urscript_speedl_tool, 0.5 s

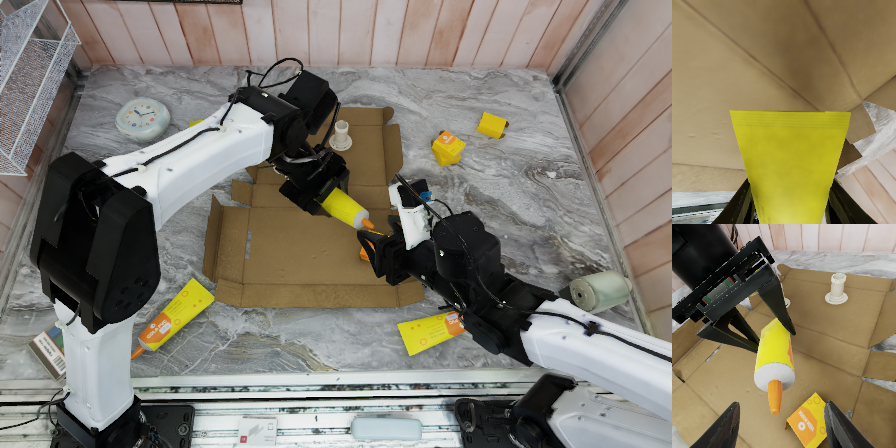R 85 577 286, -56 45 69, 82 21 53, 60. L 15 612 357, 44 90 -1, 63 -30 72, 47. Camera 702, 3 89 45, 100 -3 0

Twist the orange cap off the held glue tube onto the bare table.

speedl(in_tool([-0.006, 0.002, 0.019, -0.01, -0.02, 0.01]), a=5) # right
rq_move(90) # right
speedl(in_tool([0.001, 0.000, 0.001, 0.00, -0.01, 0.00]), a=5) # left
rq_move(154) # left
